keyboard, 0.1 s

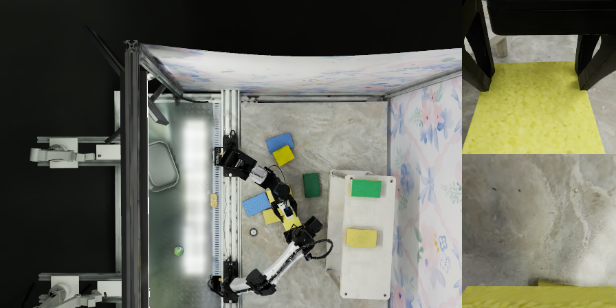R 293 1869 -399, 5 99 -12, -91 -1 -41, 67. L 260 1876 -327, 40 26 -88, -91 -1 -41, 64. Camera 2005, 0 100 -2, 100 0 0

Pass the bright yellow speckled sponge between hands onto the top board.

R> s1 z26 L> a1 f1 x41
